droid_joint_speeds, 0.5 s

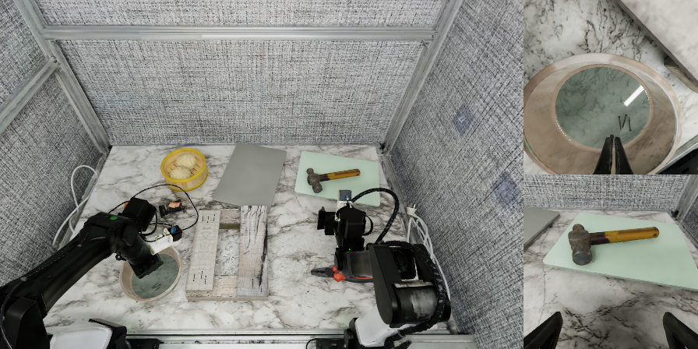R joints 3 89 22 42 5 2, 386 -307 74, 90 -7 -42, -6 -100 5, 92. L joints -14 74 48 -60 4 35, 202 239 77, 6 -9 -99, -77 -64 1, 1. Camera -131 -64 872, 64 0 -77, 0 -100 0

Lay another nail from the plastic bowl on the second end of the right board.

[0.00, 0.00, 0.00, 0.00, 0.00, 0.00, 0.00, 0.01, 0.01, 0.00, 0.00, 0.01, 0.00, 1.00]
